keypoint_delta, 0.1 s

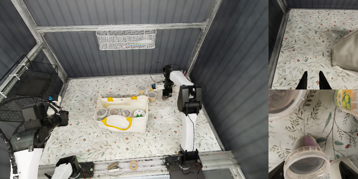R 245 758 608, 7 99 15, 13 -15 98, 85. L -367 563 315, -5 66 75, 100 0 7, 21. Camera 825, -1 76 65, 100 1 0

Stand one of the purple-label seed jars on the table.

R500494497498501496499500505 L500500500504500500495500499
